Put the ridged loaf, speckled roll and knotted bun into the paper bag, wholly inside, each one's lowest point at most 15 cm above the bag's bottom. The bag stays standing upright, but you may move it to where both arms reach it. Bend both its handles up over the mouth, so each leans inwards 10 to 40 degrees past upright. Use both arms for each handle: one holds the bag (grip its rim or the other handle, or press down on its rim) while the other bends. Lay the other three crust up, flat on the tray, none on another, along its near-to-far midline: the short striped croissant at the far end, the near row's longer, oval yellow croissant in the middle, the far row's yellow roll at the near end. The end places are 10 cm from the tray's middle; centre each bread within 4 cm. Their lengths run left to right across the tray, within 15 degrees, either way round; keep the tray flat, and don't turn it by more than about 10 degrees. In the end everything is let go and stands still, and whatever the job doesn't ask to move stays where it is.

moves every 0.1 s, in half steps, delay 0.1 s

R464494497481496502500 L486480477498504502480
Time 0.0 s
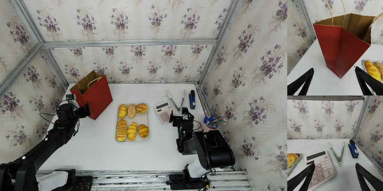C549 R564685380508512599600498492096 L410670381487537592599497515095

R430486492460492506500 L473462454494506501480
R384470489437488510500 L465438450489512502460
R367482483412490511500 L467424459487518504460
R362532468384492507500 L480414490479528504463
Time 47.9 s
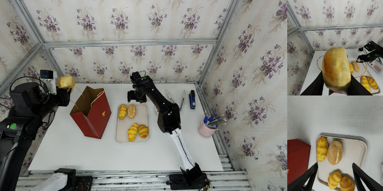C549 R490691403471594518595527514081 L420613362507532594600501493039

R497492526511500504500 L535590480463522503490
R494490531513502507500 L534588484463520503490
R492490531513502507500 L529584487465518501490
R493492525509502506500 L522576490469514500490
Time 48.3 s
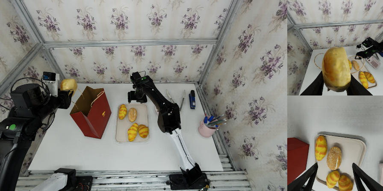C549 R491691403472594518595526516081 L422616360511537592599501487039

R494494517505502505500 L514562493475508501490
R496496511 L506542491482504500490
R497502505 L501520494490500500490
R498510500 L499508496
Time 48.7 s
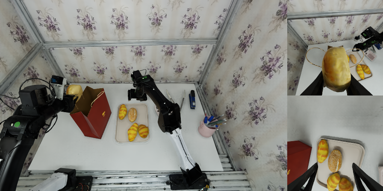C549 R490689406470593523595527516081 L424624360516547587598500482039

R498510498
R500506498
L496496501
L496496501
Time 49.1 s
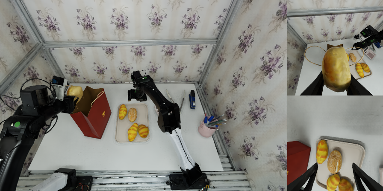C549 R490691406470593522595527516081 L425625359516549586598500482039

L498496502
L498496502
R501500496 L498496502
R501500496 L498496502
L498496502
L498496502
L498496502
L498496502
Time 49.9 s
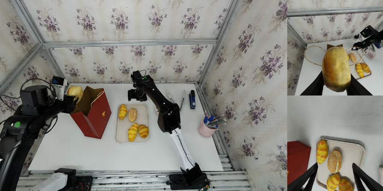C549 R490690406470593522595527516081 L425625359516549586598499482039

L498496502
R500520469486496497500
R501540443471494494500
R498562436467492493500
R495574444466494495500
R484588460472494496500 L504522513479502504490
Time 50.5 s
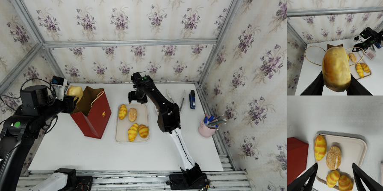C549 R491694401472595513595526514081 L425625359516549586598499482039

R475592471478494498500 L507548526455502509490
R472590476482494498500 L509580536428502514490
R469584482486494499500 L508620540402500519490
R474556489491494502500 L507646518396502520490
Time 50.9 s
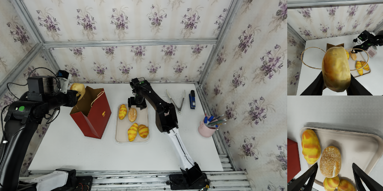C549 R490707398474597503596525513081 L426629367514564576598499483039

R481534492493496503500 L502650492400502521490
R487510495 L497630463419502516490
R488500498 L496610458436502514490
R491502496 L496596458451502511490
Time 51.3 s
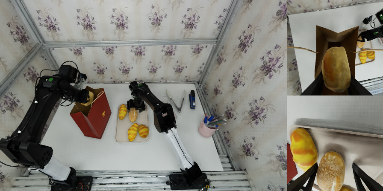C549 R488712397474597500596526513081 L427651374508592539599499483039

R491506494 L497590465460502508490
R493506493 L498570467468502506490
R493506493 L499546473476502505490
R495504495498498500460 L500524478485504503514
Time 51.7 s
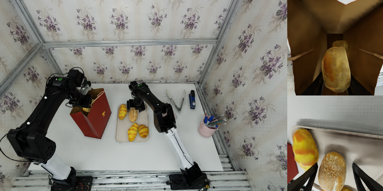C549 R488712397473596499595527513081 L426662372505597525599499484039

R497504495500498500460 L500518478487504504512
R500500498500500498478 L498518477487502504509
R502500498500500498490 L498516477487502502500
R504498501500500498490 L497476473502502500500
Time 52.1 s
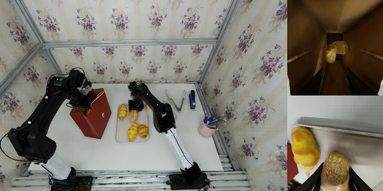C549 R487712397473596499595527514051 L426663371505597524599500483050

R504498501500500498490 L496432471519502496500
R502470500506502499490 L493394456544502493500
R502442500510504502490 L490364439566502489500
R502398498517506506490 L497376422577506483524
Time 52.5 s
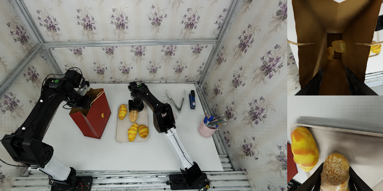C549 R487713396473596498595527513051 L426656367506594532598500483050

R501352496523510509490 L507398424579510481524
R495326483529520528490 L529440424576520477513
R490322467530528545490 L553460427577530475500
R488338438525542568490 L580474437572536467500
